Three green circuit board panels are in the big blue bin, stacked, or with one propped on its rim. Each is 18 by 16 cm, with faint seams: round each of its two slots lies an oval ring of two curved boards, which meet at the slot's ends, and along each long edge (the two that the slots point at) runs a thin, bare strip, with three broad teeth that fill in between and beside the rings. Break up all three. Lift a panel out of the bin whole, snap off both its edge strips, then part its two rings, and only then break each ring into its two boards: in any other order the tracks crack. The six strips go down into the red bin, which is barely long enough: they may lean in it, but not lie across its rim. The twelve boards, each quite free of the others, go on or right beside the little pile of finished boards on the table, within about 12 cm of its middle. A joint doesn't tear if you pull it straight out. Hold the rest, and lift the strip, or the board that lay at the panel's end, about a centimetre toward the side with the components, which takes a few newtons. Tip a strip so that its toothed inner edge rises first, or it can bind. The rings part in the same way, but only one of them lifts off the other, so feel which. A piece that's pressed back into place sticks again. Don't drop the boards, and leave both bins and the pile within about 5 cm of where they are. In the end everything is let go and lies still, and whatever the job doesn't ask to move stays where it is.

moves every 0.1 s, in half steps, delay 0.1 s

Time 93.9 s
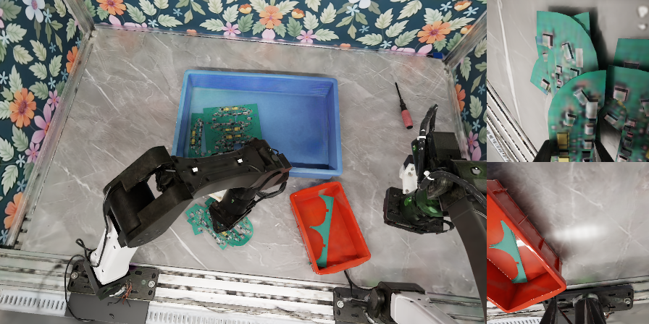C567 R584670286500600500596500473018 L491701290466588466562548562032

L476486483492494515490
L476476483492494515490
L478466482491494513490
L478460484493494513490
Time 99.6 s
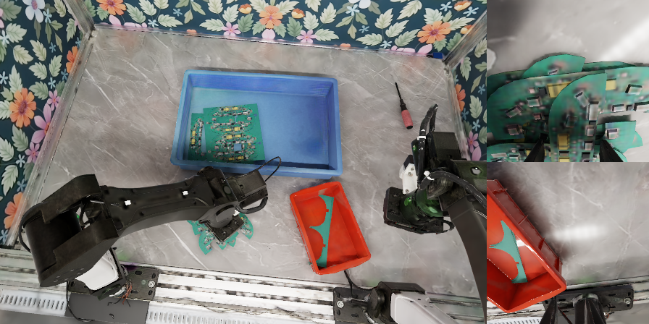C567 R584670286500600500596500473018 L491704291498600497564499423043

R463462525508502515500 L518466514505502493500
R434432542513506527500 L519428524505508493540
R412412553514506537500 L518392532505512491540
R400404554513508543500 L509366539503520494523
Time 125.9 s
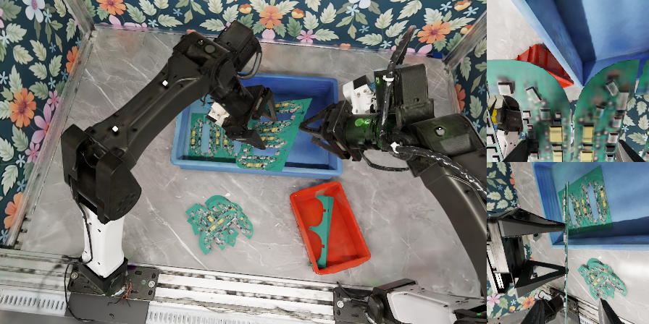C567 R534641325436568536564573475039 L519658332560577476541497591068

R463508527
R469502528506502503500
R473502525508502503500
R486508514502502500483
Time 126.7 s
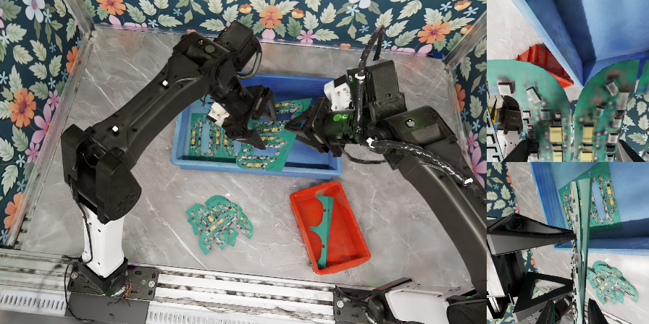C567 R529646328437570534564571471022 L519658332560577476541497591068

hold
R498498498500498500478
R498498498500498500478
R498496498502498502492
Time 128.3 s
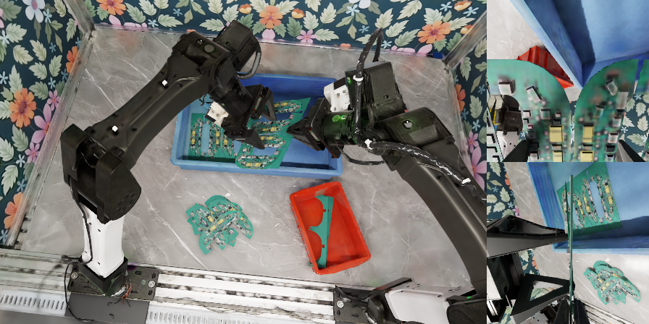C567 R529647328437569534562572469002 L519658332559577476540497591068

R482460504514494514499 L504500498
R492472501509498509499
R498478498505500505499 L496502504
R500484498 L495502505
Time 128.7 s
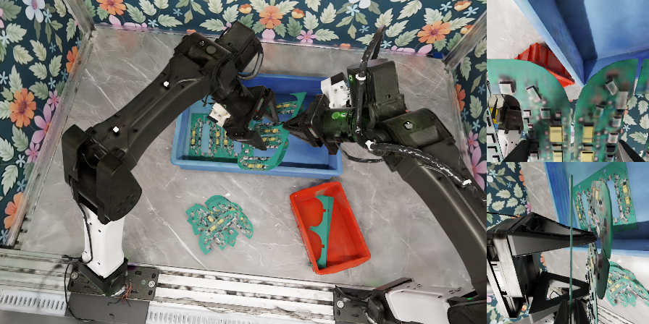C567 R526643329432564535558577474002 L520658331560576476542496591068

R502488498 L495502505
R502492500 L496502502
R502496500
hold
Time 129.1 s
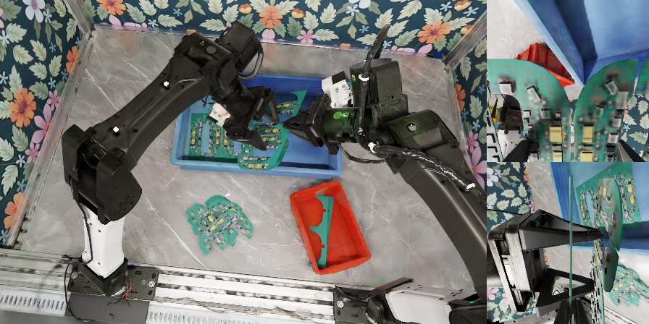C567 R526641328431563536557578475002 L520658331560576476542496591068

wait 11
R517488492 L479514511510504503500
R534474484 L460528519519506504500
R539486475497498494499 L433530516529510505500
R541502473497494488499 L419514510539514503500
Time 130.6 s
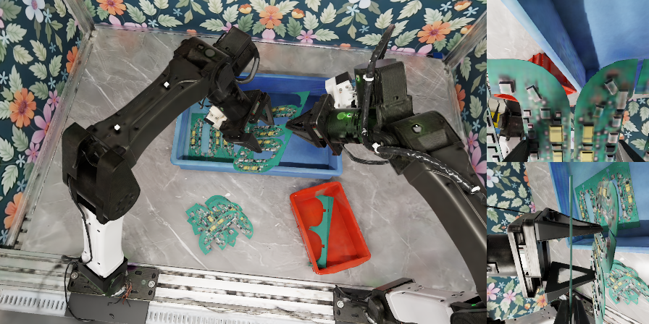C567 R530640327432563537557578473002 L514665332556579476542498591068

R533518472494492485499 L418498504545518503500
R530542466489490479499 L419492499547522503500
R532556460489490475499 L419498497543522507500
R535570454486490469499 L415506496539522509500
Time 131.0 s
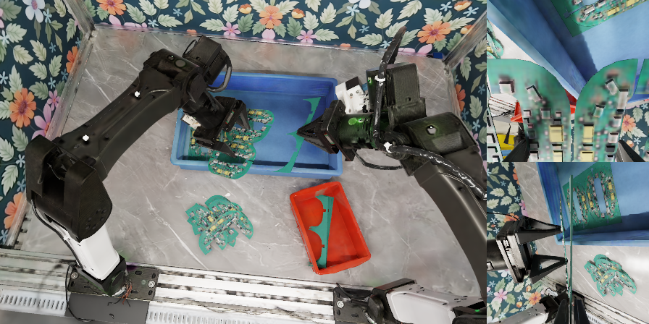C567 R534643323435569533563573473002 L501666331554583486548484586068

R530562462489492475499 L437502499531518508500
R537560453489492473499 L435502498531520508500
R542558443489492471499 L431504494531522510500
R550562430486492467499 L414508488532524514500
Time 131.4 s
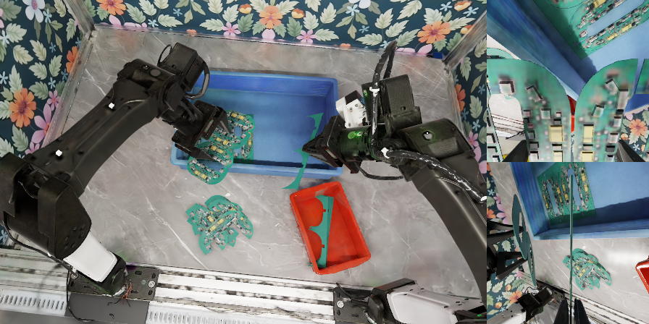C567 R538651317442577527572564472002 L490668329549587492555476580068

R542548443487494473499 L435502494527520511500
R542554443487492471499 L435502494528522513500
R541562441484492470499 L428508490526524515500
R548572430482492466499 L412512486526524519500
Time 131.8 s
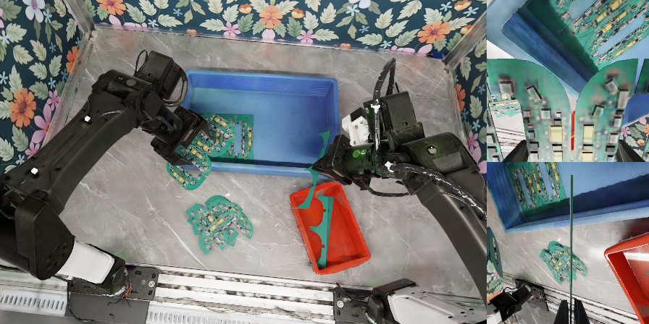C567 R544658309451584523579554471002 L478669327544590498562471572068

R540556443485492472499 L433504492524520515500
R538556443485492472499 L432504488522524518500
R539560439484490470499 L426508485520526520500
R544572428482490466499 L409514482519528524500
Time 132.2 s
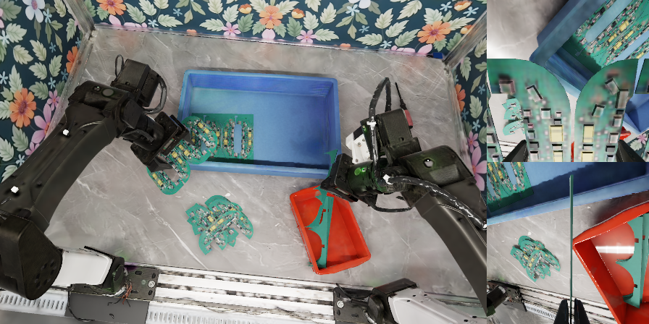C567 R549665302461590517586542471002 L468671325539592504570468564068

R537556441485492472499 L428508484516524520500
R534546450487492475499 L430506484514526520500
R533542456487492477499 L425510481515528522500
R534546450487492475499 L409512479515530524500
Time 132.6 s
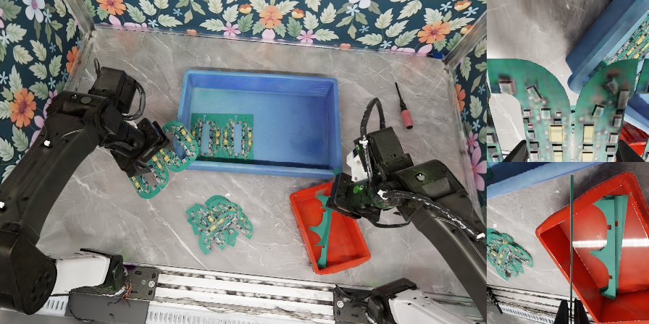C567 R553672295470595512590533471002 L456673323532595507577470556068

R527536459487494479499 L429508482513526521500
R521524469490494485499 L433512480511530523500
R516514480493496489499 L431520476509532525500
R512512482493496491499 L418528469507534527500
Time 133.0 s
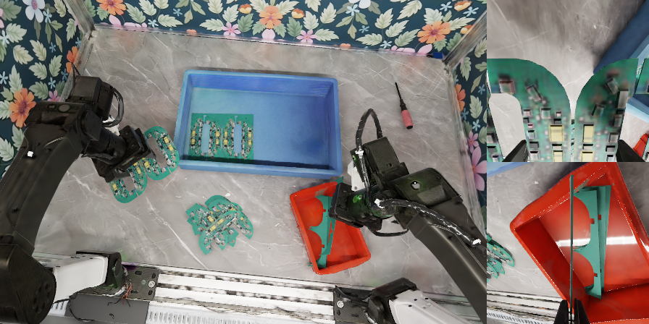C567 R555675292475596510592527472002 L445675320524597509585474547068

R512510482493496493499 L421538465507534529500
R510510483491496493499 L433546460507538529500
R508510485491498493499 L441554459507540529500
R507506487493498495499 L455534477507530523500
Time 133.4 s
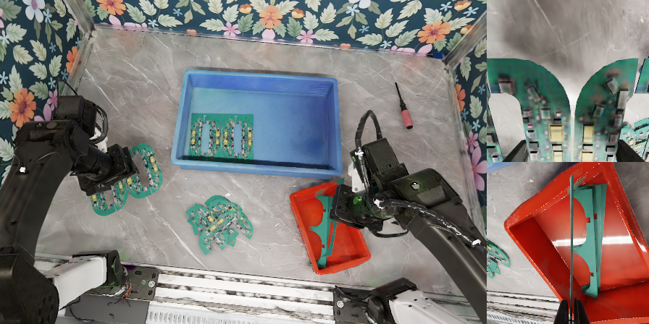C567 R556676291477597509593525473002 L434684312515599506592484535068

R503506492 L456536483507528521500
R502504496 L456542483507530521500
L453552475505530524500
L461552480504526520500
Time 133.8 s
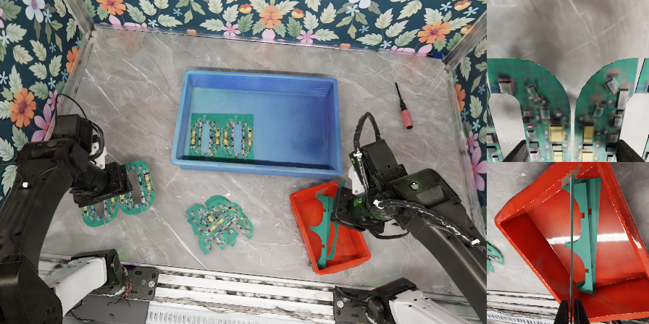C567 R556676290478597506594523473002 L429692306508600505597491524068

L467550496506522517500
L477546507508514513500
L484544514507510511500
L488536518507508507500
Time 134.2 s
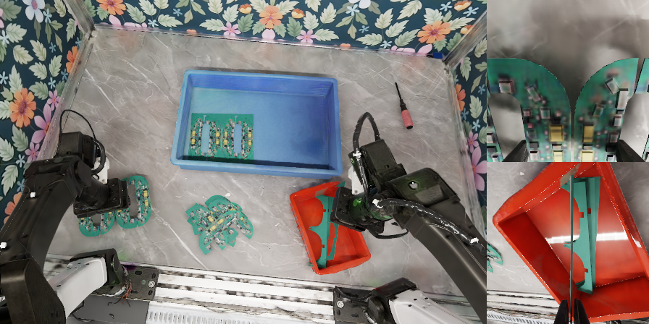C567 R556677290478597506594523473002 L426700303504600505598495518068

L488530518505506507500
L490522515507506505500
L489518513505504505500
L491516511503504506500
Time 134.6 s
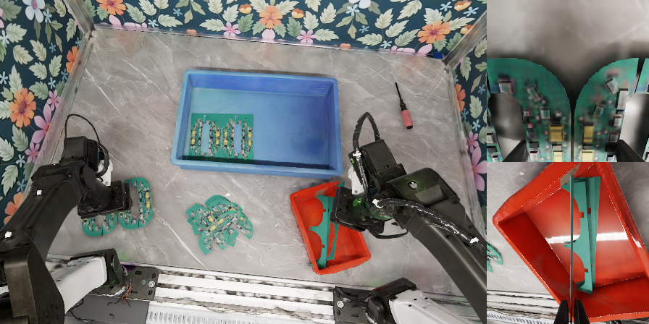C567 R556677290478597506594523473002 L426704304503600506598496517068

L493514509503504506500
L493510507503504506500
L493504505501504506500
L494504503500504504514
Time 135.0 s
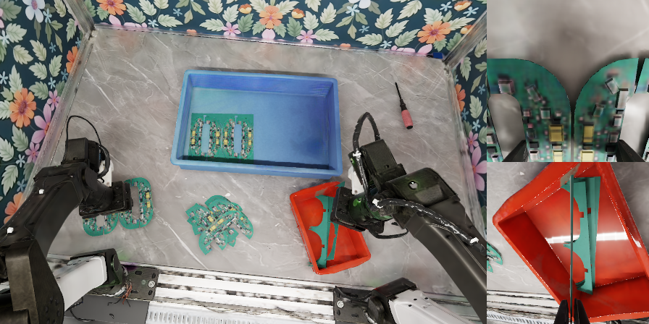C567 R556677290478597506594523473002 L426706305503600507598496517068

L494504503500504504512
L494504503501504506508
L492504499499502506500
L492504499
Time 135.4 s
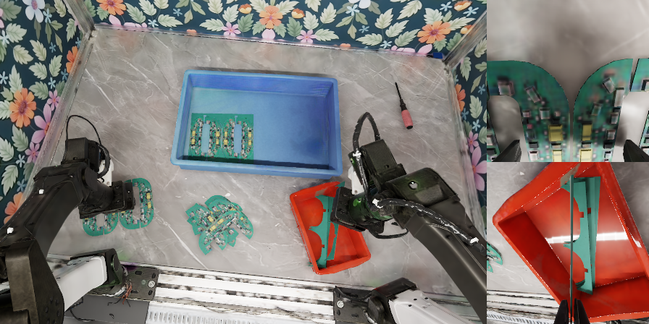C567 R556677290478597506594523473002 L426705305503600507599496516080

L492504499
L494482499
L494460501
L484454516496492500464
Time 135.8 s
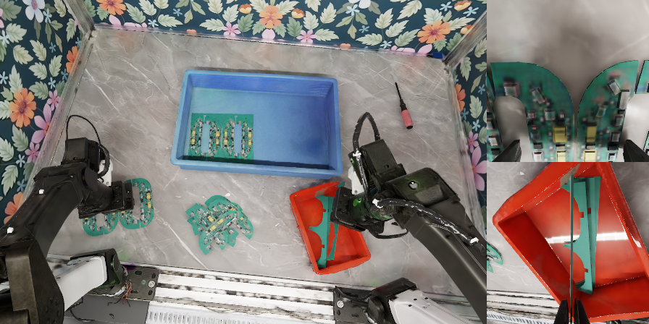C567 R556677290478597506594523473002 L425705304501600506599498516080

L472450536496482500464
L459466549494472499480
L459484543490468499500
L464492536490470499500
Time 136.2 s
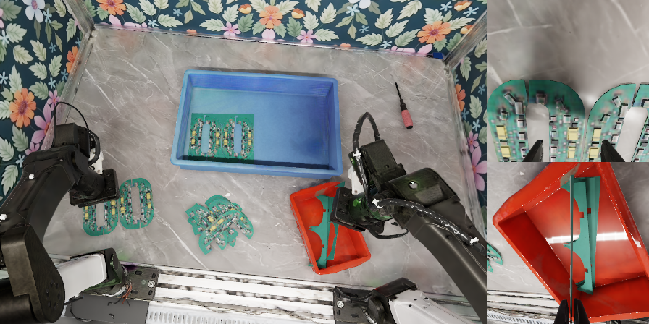C567 R556677290478597506594523473002 L419700312500600504597499526045

L470490534494472499500
L473488529496474498500
L477488527496478498500
L482490522496480498500
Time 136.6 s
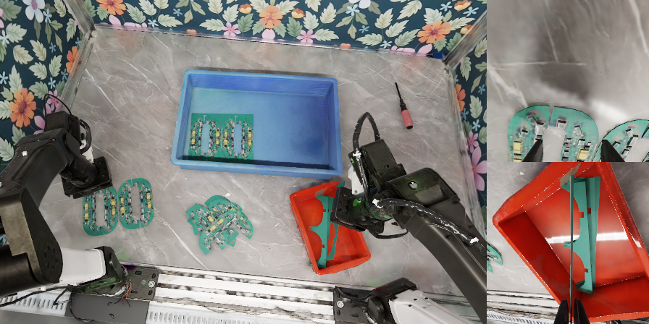C567 R556677290478597506594523473002 L415701316500600501593499537045

L488490516496486498500
L491490509498442500500
L495488505498398500500
L496488502498362500500
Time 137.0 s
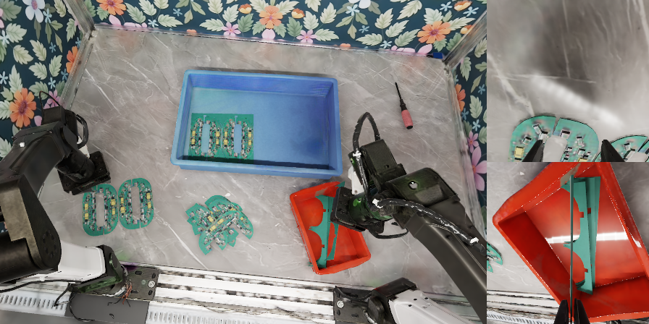C567 R556677290478597506594523473002 L414701318500600499584500555045

L496488502500342498500
L496488502500334498500
L496488502500328498500
L498490502498374498500
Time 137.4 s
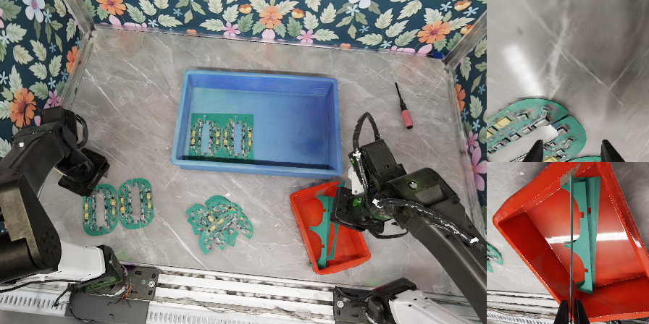C567 R556677290478597506594523473002 L413701319500600499525501597045

L498490504498418500500
L498496502498456500500
L498500502498476500500
L498506502500486500500
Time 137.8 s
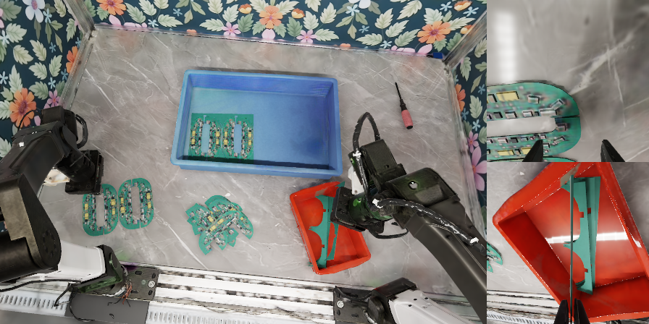C567 R556677290478597506594523473002 L412701319500600499493501600045

L498512502500492500500
L500510500
L502506496496496498500
L502502496
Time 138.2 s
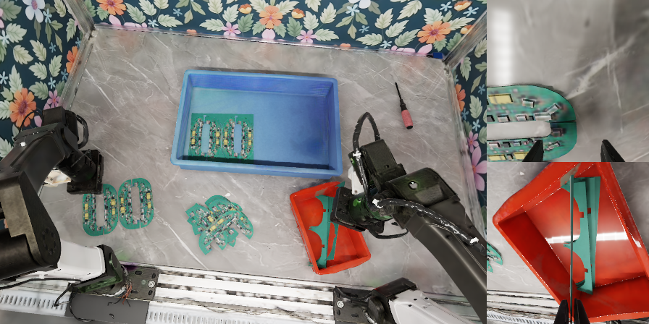C567 R556677290478597506594523473002 L412703320500600500491500600045

L502500496
L502500496
L502498496
L502498496
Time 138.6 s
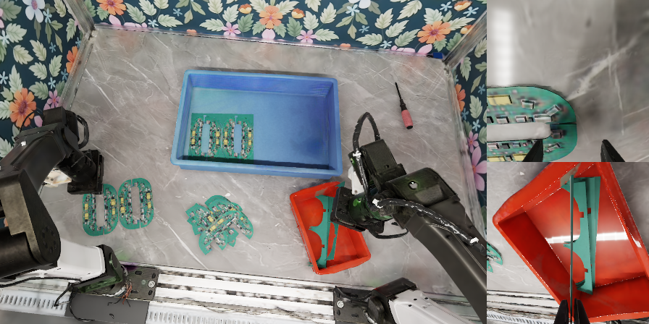C567 R556677290478597506594523473002 L412703320500600500491500600045

L502498496
L502496496
L500496498
hold
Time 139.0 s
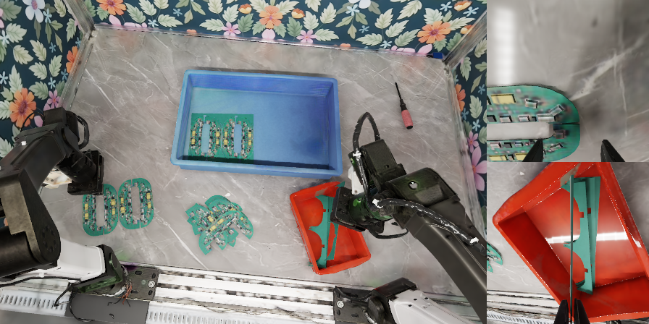C567 R556677290478597506594523473002 L412703319500600498490502599045

L498498502
L498498504
hold
hold
hold
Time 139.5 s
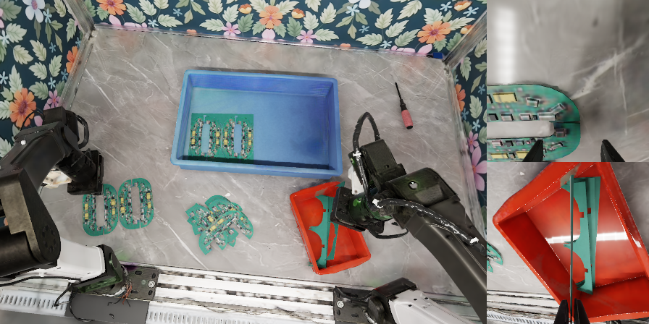C567 R556677290478597506594523473002 L412703319500600498490502599045

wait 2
R500510500 L498500496500496500500
R500520500 L495500495500494500500
R498540500 L493500491500492500500
R500560496 L493500489500490500500
R499576494 L496508486500492500500
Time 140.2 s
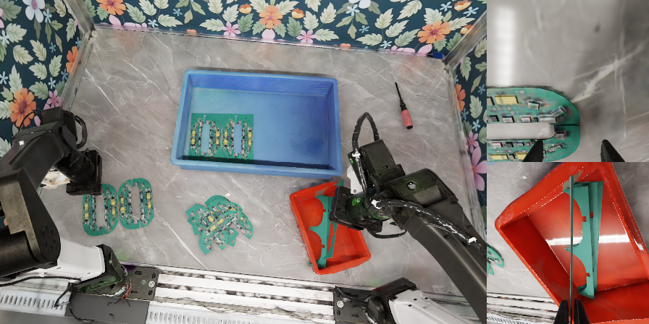C567 R556680290478597507594523474002 L411703319500600498487502599045

R498578498 L500518484
R492568503 L502518486
R489560505 L503514490
R489546507 L500506498
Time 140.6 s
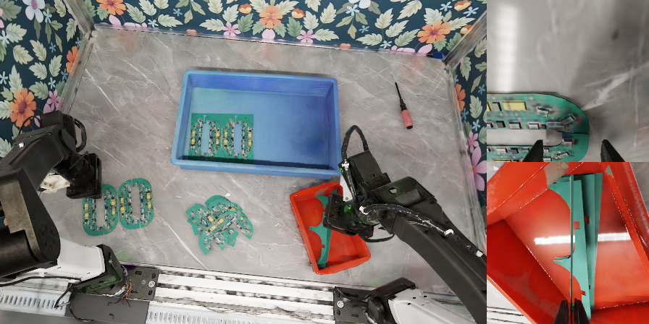C567 R555690290478598505594522474002 L411704317501600497485503599045

R493540505 L500506498
R498528502 L502506496
R502520498 L502506496
R503516494 L502504496
